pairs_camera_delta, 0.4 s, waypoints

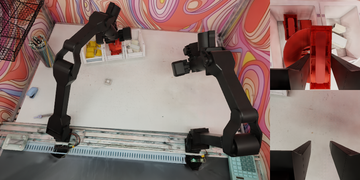R 243 -108 758, -7 -7 100, 97 -23 6, 31. L -96 -273 923, 19 6 98, 98 -10 -19, 27. Camera 811, 2 -47 -88

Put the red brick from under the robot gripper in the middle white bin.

R: position x=+0 y=+0 z=+0 grip=+1 | L: position x=-15 y=-5 z=+10 rotation rx=+0.5 ry=+0.0 rz=-3.4 grip=-27
